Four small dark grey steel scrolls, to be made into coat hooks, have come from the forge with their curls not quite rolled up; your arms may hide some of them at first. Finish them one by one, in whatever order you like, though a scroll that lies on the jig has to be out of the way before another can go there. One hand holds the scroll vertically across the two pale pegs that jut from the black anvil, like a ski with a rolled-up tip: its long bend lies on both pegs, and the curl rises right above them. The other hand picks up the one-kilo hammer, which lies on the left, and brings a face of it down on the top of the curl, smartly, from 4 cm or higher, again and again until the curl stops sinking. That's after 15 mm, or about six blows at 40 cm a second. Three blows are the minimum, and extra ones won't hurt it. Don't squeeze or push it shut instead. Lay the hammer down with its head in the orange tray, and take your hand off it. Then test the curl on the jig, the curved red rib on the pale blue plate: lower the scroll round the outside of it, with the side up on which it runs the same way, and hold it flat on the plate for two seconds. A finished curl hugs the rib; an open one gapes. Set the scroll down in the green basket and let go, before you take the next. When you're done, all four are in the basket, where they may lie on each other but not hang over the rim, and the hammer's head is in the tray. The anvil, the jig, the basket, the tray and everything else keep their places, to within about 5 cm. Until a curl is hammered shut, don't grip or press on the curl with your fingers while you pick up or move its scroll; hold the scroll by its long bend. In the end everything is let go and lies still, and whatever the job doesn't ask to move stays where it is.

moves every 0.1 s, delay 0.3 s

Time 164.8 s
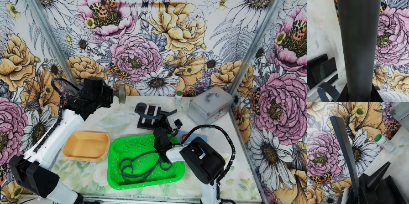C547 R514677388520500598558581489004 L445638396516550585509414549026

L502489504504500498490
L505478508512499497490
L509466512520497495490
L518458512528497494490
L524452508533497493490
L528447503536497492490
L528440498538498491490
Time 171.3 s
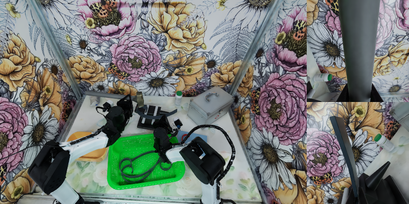C547 R514677387519500598559580489004 L466650399516495599495400496026

L504418494504503500490
L501478488507503497490
L499542487506502497490
L501559490504502498490
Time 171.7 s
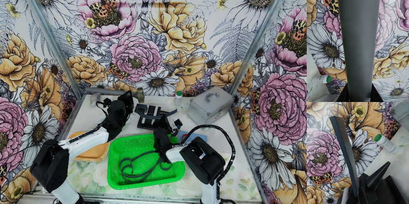C547 R514677387520500598558581489004 L468640402516500599499400500026

L503553495
L506476500504502498490
L509432499501503503490
L509425499500503503490
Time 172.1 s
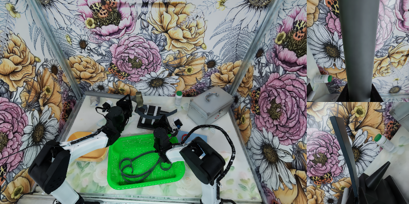C547 R514677387519500598559580489004 L465650399515494599494400495026

L506420494503504500490
L502434488507504497490
L500452487506503497490
L501466489505503498490
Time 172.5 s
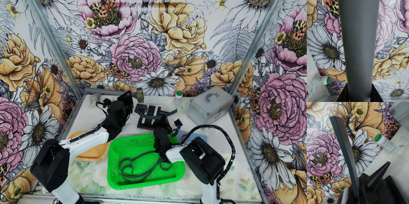C547 R514677387520500598558581489004 L467641402515500599499400500026

L502470490505503498490
L502467490506503497490
L502462490508503496490
L501461490508502495490
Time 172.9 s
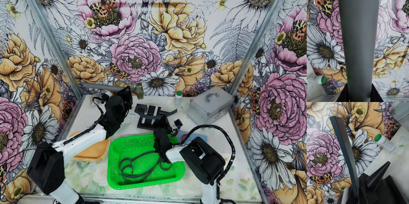C547 R514677387520500598558581489004 L467638401516502599501400502026

L500462491509502495490
L499467493508501495490
L498478497506500496490
L499491501504500497490
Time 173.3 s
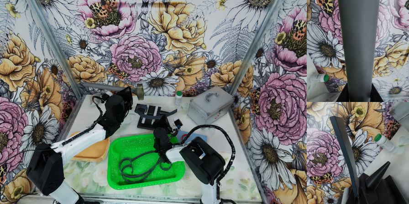C547 R514677387520500598558581489004 L468634400518501598501400500026

L500502503
L501506503
L502506503
L502505503
